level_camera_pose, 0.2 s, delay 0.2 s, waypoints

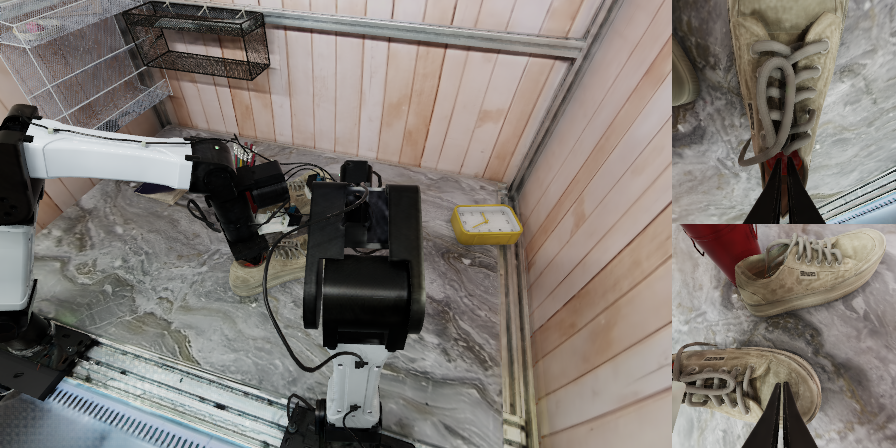R -41 561 491, -43 76 48, 85 15 51, 4. L -170 563 427, 7 100 3, 47 0 -88, 7. Camera 636, 0 73 68, 100 0 0
R490640373457576548585515551004 L457641357507600503547500412007

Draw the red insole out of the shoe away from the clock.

R490646371456577546584517551003 L456648356504600502548500412039
